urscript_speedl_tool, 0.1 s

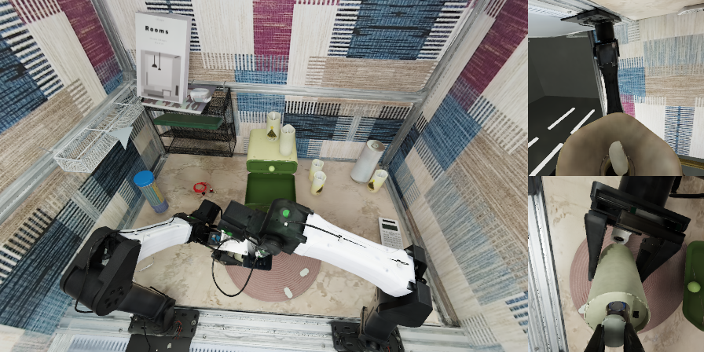R -22 569 241, -21 94 25, 11 -23 97, 16. L -42 653 263, 92 7 -39, 40 -13 91, 52. Camera 817, 1 75 66, 100 -1 0

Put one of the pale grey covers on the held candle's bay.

speedl(in_tool([-0.004, -0.010, -0.002, 0.00, 0.00, 0.00]), a=5) # right
rq_move(255) # right
speedl(in_tool([0.000, 0.000, 0.000, 0.00, 0.00, 0.00]), a=5) # left
rq_move(225) # left
